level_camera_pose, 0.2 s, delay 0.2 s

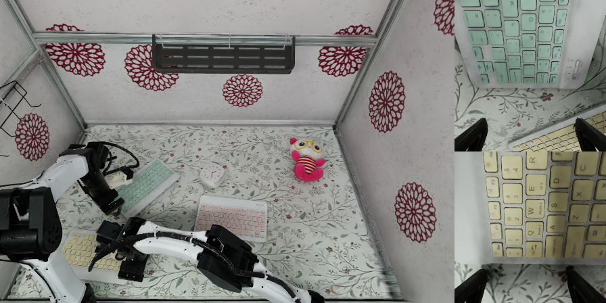R -270 867 262, -20 98 2, 12 0 99, 82. L -397 820 438, -2 100 -3, 76 0 -66, 92. Camera 881, 1 77 63, 100 -1 0
R432717316480598502512500599082 L401705360498600497576500434092

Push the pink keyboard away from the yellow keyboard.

R433716316480598502513500599082 L401705359498600497576499434093
